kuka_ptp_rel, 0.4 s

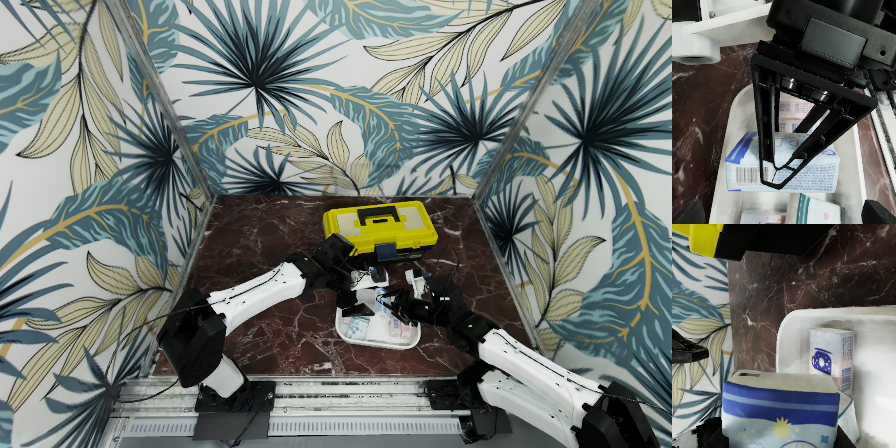R joints 32 51 20 -1 -26 64, 207 -93 134, 41 77 -48, -7 -50 -86, 44. L joints -46 90 66 -29 34 37, 208 -46 172, -8 -75 -66, -100 8 2, 88. Camera -109 59 880, 63 -2 -78, -1 -100 2

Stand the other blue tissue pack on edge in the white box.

R: PTP_REL {A1 0.10, A2 0.00, A3 0.09, A4 -0.26, A5 0.33, A6 -0.28}
R: GRIP(31.9)
L: PTP_REL {A1 -0.02, A2 0.02, A3 0.19, A4 -0.01, A5 -0.11, A6 -0.06}
L: GRIP(87.9)
